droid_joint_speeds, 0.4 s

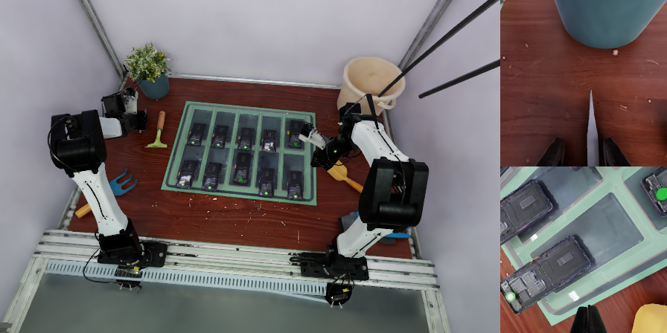R joints -2 95 69 -58 -23 -51, 309 -246 93, 5 38 -92, 78 -59 -20, 0. L joints 15 121 67 13 11 10, 519 414 18, 75 1 -66, 1 -100 -1, 33. Camera -147 -45 872, 48 1 -88, 6 -100 2

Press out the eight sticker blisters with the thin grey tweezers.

[0.00, 0.00, 0.00, 0.00, 0.00, 0.00, 1.00, 0.00, 0.00, 0.01, -0.02, 0.00, 0.00, 0.63]
